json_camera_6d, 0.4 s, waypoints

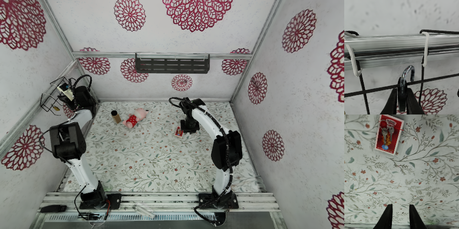R 95 108 851, -3 60 80, 100 1 3, 23. L -633 -93 828, -98 -17 14, 22 -74 64, 12. Camera 878, 1 -65 -76
{"right": {"position": [0.095, 0.108, 0.851], "rotation": [-0.015, -0.798, 0.602, 0.999, 0.006, 0.033], "gripper": 0.023}, "left": {"position": [-0.633, -0.093, 0.828], "rotation": [0.005, -0.656, -0.755, 0.218, -0.736, 0.641], "gripper": 0.012}}

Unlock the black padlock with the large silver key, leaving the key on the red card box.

{"right": {"position": [0.095, 0.108, 0.851], "rotation": [-0.015, -0.798, 0.602, 0.999, 0.006, 0.033], "gripper": 0.022}, "left": {"position": [-0.617, -0.096, 0.830], "rotation": [0.004, -0.661, -0.750, 0.218, -0.731, 0.646], "gripper": 0.000}}
